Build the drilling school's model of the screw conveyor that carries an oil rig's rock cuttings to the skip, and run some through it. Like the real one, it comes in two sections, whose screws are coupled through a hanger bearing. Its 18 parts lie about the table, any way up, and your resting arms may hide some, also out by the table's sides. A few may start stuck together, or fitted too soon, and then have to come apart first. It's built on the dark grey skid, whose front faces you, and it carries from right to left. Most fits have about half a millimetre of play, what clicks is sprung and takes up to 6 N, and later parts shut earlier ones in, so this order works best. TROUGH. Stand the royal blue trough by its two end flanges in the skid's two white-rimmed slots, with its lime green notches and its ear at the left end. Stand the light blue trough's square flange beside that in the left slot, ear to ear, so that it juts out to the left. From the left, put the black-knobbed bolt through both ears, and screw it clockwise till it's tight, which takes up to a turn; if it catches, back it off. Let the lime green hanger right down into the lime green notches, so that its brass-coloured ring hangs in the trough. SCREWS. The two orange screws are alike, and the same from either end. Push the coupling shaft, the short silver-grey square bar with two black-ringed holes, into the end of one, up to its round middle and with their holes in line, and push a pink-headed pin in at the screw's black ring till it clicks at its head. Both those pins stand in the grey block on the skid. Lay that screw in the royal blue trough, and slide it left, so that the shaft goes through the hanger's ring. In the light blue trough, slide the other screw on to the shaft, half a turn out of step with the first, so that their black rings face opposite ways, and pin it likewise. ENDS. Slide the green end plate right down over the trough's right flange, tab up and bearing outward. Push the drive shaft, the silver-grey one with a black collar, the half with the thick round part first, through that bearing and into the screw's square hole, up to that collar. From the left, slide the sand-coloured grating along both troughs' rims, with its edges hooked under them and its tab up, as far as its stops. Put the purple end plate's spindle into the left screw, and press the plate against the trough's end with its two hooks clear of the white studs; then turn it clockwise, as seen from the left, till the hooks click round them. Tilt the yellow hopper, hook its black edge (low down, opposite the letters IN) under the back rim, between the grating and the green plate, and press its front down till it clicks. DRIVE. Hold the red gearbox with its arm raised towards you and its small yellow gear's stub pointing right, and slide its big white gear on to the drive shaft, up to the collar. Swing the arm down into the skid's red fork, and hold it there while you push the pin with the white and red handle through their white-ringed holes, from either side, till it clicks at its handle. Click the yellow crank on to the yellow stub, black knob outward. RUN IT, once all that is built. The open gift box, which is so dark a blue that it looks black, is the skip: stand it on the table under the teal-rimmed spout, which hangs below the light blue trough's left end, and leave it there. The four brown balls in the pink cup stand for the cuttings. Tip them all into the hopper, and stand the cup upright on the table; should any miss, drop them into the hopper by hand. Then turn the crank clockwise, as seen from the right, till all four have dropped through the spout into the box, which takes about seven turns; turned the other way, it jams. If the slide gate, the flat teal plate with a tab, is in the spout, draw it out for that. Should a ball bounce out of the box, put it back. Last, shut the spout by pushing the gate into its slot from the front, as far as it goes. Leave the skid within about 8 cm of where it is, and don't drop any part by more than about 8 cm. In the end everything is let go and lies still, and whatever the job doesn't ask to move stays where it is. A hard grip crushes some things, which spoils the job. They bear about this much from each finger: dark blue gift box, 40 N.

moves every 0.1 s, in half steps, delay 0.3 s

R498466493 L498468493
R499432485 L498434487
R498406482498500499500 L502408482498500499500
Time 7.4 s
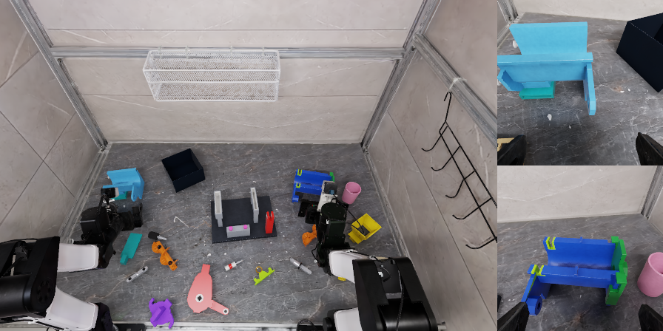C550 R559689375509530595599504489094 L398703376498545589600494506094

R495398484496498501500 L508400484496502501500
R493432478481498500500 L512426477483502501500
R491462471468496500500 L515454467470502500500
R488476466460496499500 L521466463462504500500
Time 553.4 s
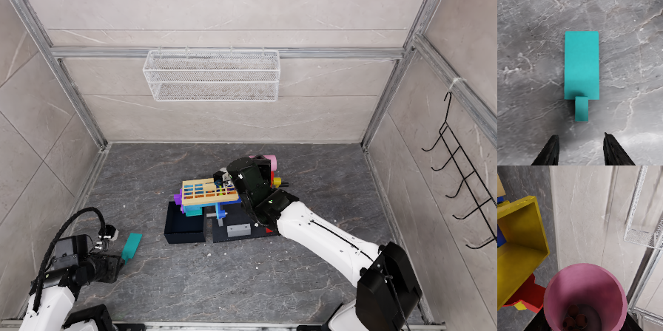C550 R509652378512537592497407538051 L402709329507586550599500487040

R497530503499504472500
R497530503500504470500
R499532504498504468500
R499532504499504466500
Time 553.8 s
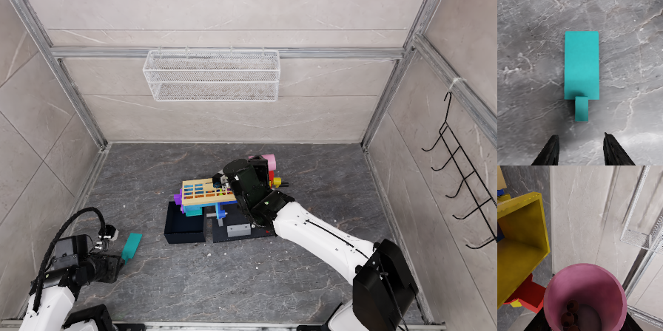C550 R509652378515535593489408536051 L402709329507586550599500487040

R499534504500504464500
R499536504500504464500
R499536504498504463500
R501534503497504472500
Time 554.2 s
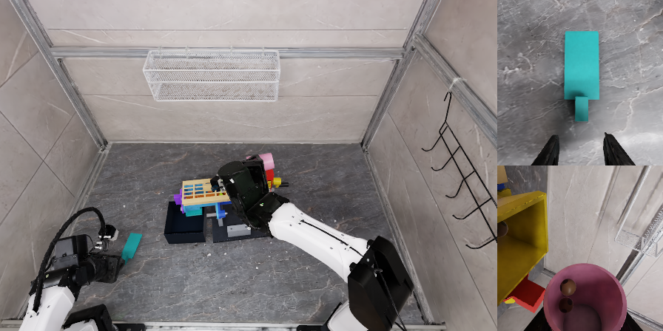C550 R508652378519531593479409534051 L402709329507586550599500487040

R501532503496504480500
R504534501496504486500
R503536503496504488500
R501538503494504487500
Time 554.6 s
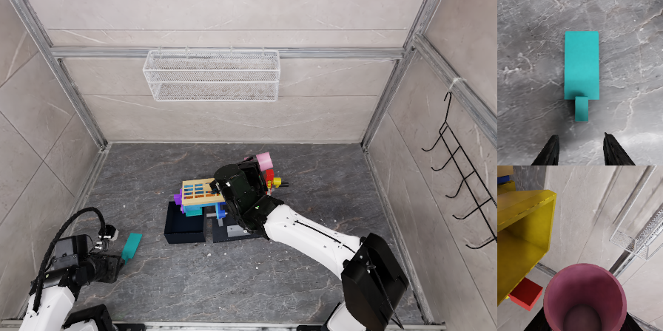C550 R507652378522527594468411533051 L402709329507586550599500487040

R501538503493502489500
R502534501493502489500
R503522499496502494500
R502506501
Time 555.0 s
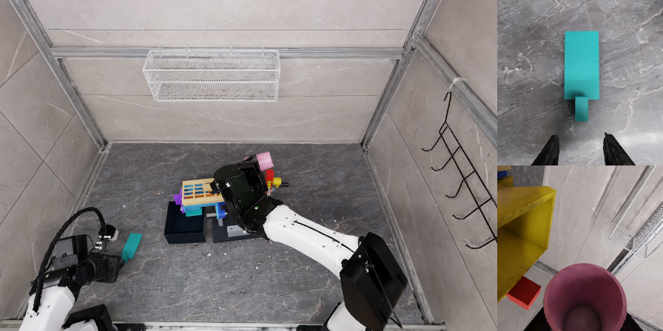C550 R507652378523526594467411532051 L402709329507586550599500487040

hold
hold
hold
hold
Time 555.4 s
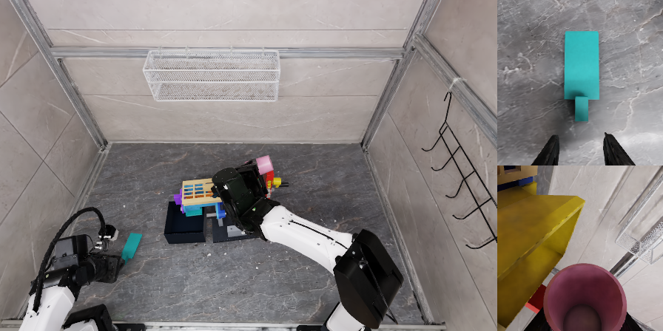C550 R507656378525527593464414535051 L402709329507586550599500487040

hold
hold
hold
hold
